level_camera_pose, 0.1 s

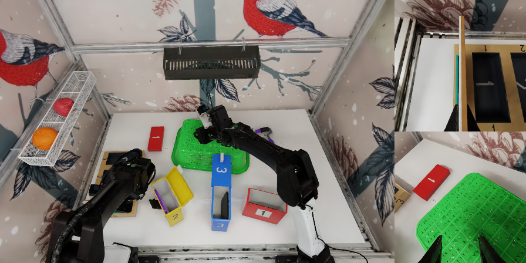R -7 739 594, -54 65 54, 79 18 58, 42. L -326 782 300, -66 75 -1, -2 -1 100, 5. Camera 894, -2 78 63, 100 3 0
R498685399446565554579518558042 L419695325434575499498499600005

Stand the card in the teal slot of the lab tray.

L419697325434575498498501600000
